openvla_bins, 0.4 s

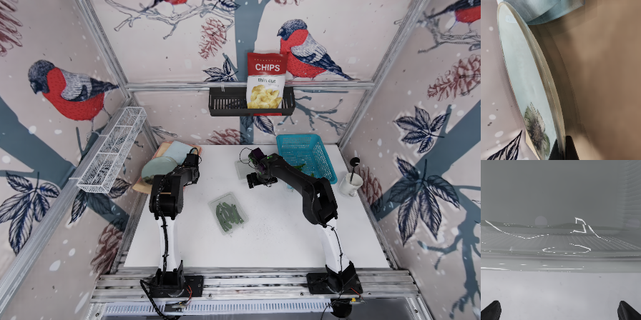R 100 119 996, -6 43 90, 97 -19 16, 90. L -365 89 1055, -77 10 63, 49 73 48, 3. Camera 898, 0 -64 -77

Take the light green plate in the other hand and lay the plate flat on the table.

128 128 128 128 128 128 236 128 128 128 128 128 128 0
